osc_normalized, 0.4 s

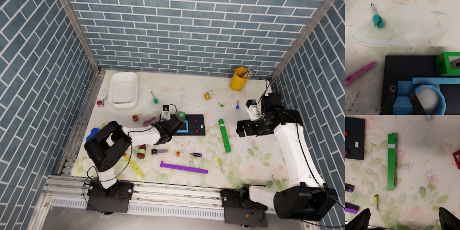R 268 -294 195, 28 6 -96, 21 -98 0, 92. L 344 81 56, 71 6 -71, 9 -100 1, 21. Camera -107 35 911, 51 2 -86, 7 -100 2

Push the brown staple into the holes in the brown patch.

[0.000, 0.000, 0.000, 0.000, 0.000, 0.000, -1.00, -0.070, 0.020, 0.044, 0.023, 0.022, 0.021, 0.37]
